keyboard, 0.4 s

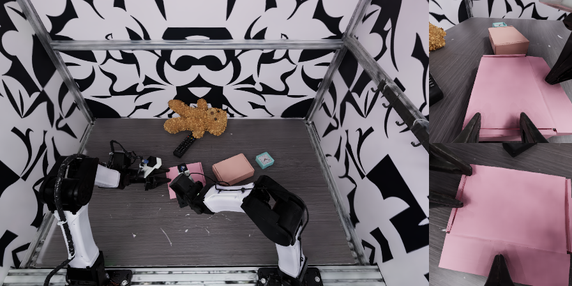R -99 826 426, -27 76 59, 92 2 40, 0. L -186 824 493, 92 32 22, 23 2 -97, 45. Camera 878, 1 78 63, 100 -1 0

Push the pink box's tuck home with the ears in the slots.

L> r1
